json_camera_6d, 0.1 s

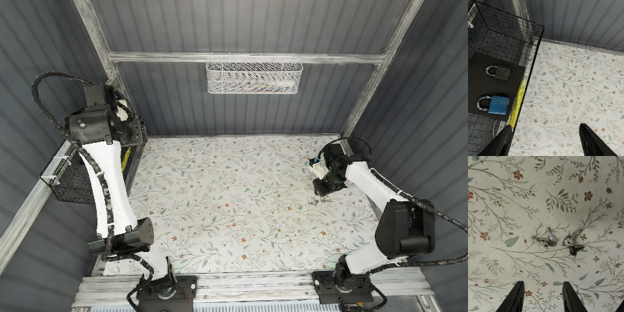R 357 143 894, 0 49 87, 93 -31 18, 39. L -319 -62 673, -17 -1 99, 97 -17 16, 71. Camera 890, 1 -65 -76
{"right": {"position": [0.357, 0.143, 0.894], "rotation": [-0.358, -0.816, 0.454, 0.934, -0.310, 0.179], "gripper": 0.039}, "left": {"position": [-0.319, -0.062, 0.673], "rotation": [-0.169, -0.985, -0.042, 0.971, -0.174, 0.165], "gripper": 0.071}}

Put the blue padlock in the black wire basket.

{"done": true}
